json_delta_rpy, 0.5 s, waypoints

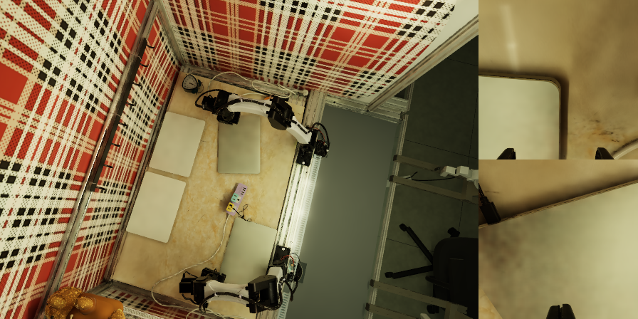R 403 -311 71, -14 1 -99, -99 -2 14, 3. L 274 406 67, -16 -2 -99, 99 -3 -16, 51. Camera 253 89 1406, 5 -17 -98, -96 -26 0

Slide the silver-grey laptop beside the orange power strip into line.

{"right": {"position": {"x": 77.0, "y": 23.3, "z": -16.4}, "rotation": {"roll": -0.5, "pitch": -6.8, "yaw": 10.3}, "grip": 0.04}, "left": {"position": {"x": 23.4, "y": -2.4, "z": 55.7}, "rotation": {"roll": 0.6, "pitch": -5.9, "yaw": 0.0}, "grip": 1.00}}
